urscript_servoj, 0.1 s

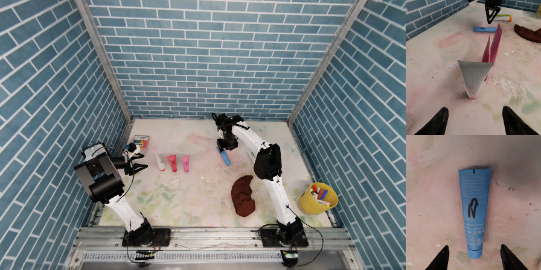R joints 28 143 136 -81 1 10, 432 -73 72, 4 0 -100, 31 -95 1, 57. L joints 37 108 74 -78 60 113, 310 356 143, 37 -81 -46, -90 -44 4, 63. Camera -143 85 893, 64 -2 -77, 0 -100 3
servoj([0.4831, 2.4948, 2.3740, -1.4136, 0.0199, 0.1761]) # right
rq_move(98) # right
servoj([0.6483, 1.8926, 1.2950, -1.3680, 1.0461, 1.9677]) # left
rq_move(83) # left

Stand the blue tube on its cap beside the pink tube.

servoj([0.4840, 2.5060, 2.3810, -1.4464, 0.0192, 0.1766]) # right
rq_move(100) # right
